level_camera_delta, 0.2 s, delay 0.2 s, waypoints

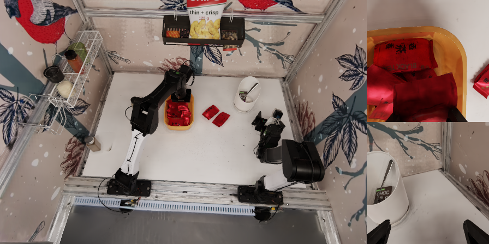R 430 841 526, 34 17 93, 93 8 -35, 85. L 0 886 655, 14 97 18, 99 -12 -12, 42. Camera 974, 0 86 51, 100 0 0

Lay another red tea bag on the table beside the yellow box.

R500500500 L499467508511499497498
